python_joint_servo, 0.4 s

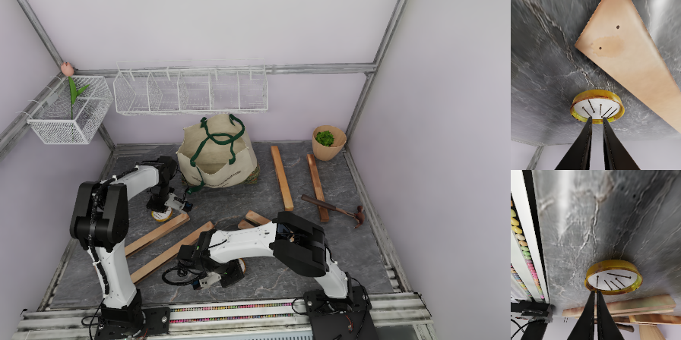R joints 75 118 84 -69 9 -32, 109 4 41, 8 -26 -96, 95 31 0, 5. L joints -11 115 80 -53 -15 95, 371 277 40, 7 25 -97, -96 27 0, 12. Camera -135 -24 855, 63 -7 -77, -10 -99 2
right.servo_j([1.312, 2.062, 1.462, -1.200, 0.155, -0.564])
right.gripper.move(0.005)
left.servo_j([-0.189, 2.001, 1.390, -0.932, -0.256, 1.661])
left.gripper.move(0.012)

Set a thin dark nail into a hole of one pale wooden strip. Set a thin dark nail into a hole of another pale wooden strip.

left.servo_j([-0.188, 2.004, 1.380, -0.937, -0.259, 1.664])
left.gripper.move(0.013)
